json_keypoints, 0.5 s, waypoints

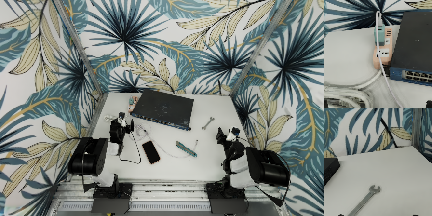R 316 -354 128, 99 -13 -11, -14 -99 -10, 63. L 395 293 112, 96 0 -30, -3 -99 -11, 92. Camera -110 59 875, 63 -2 -78, 0 -100 2
{"right": {"points": [198.0, -338.5, 141.2, 322.0, -313.1, 132.3, 310.6, -394.5, 124.2]}, "left": {"points": [280.5, 293.1, 147.4, 393.5, 237.7, 106.0, 396.9, 349.0, 118.0]}}

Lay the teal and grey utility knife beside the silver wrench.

{"right": {"points": [170.8, -290.0, 153.5, 257.9, -221.4, 92.1, 284.8, -298.2, 98.7]}}
